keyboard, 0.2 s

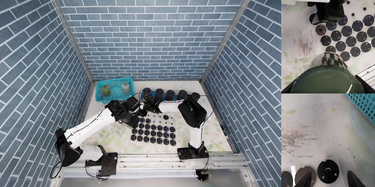R -27 826 483, -67 72 21, 33 3 94, 54. L -67 682 331, 15 95 26, 85 1 -53, 78. Camera 883, -1 78 63, 100 1 0

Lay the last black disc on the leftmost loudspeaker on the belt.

R> f8 s1 L> x11
